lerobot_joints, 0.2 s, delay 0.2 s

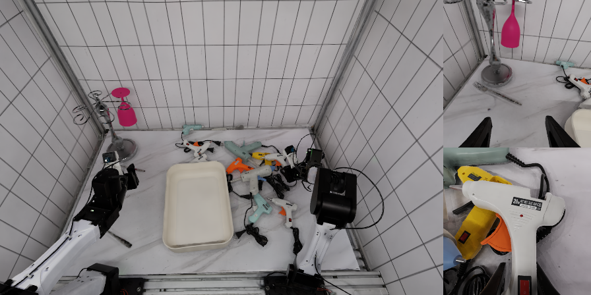R joints -17 114 63 -2 -29 -28, 463 -357 22, 63 31 -71, 39 -92 -6, 29. L joints -12 58 33 3 -21 -10, 348 290 211, 93 17 -33, 19 -98 4, 60. Camera -134 -61 891, 65 0 -76, -1 -100 -1
{"right_j1.pos": -16.6, "right_j2.pos": 114.5, "right_j3.pos": 63.5, "right_j4.pos": -2.5, "right_j5.pos": -28.8, "right_j6.pos": -28.1, "right_grip.pos": 31, "left_j1.pos": -12.3, "left_j2.pos": 57.7, "left_j3.pos": 33.3, "left_j4.pos": 3.5, "left_j5.pos": -21.3, "left_j6.pos": -10.2, "left_grip.pos": 64}

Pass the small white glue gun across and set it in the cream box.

{"right_j1.pos": -17.6, "right_j2.pos": 110.7, "right_j3.pos": 65.7, "right_j4.pos": -9.0, "right_j5.pos": -29.4, "right_j6.pos": -29.0, "right_grip.pos": 0, "left_j1.pos": -12.6, "left_j2.pos": 55.3, "left_j3.pos": 33.7, "left_j4.pos": 0.5, "left_j5.pos": -18.5, "left_j6.pos": -9.2, "left_grip.pos": 64}
